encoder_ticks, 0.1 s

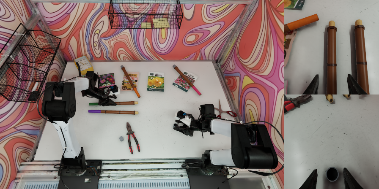R joints -1 78 19 -9 -48 -61, 214 -184 33, 27 74 -62, 94 -35 -1, 43. L joints -3 116 72 -42 44 84, 365 170 45, 3 -71 -70, -100 -4 -1, 44. Camera -144 14 854, 57 -1 -82, -1 -100 1
2040,2937,2261,1945,1499,1354,43,2018,3364,2870,1571,2554,3008,44

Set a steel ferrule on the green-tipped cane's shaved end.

2042,2977,2250,2006,1501,1357,44,2018,3364,2870,1571,2553,3008,44
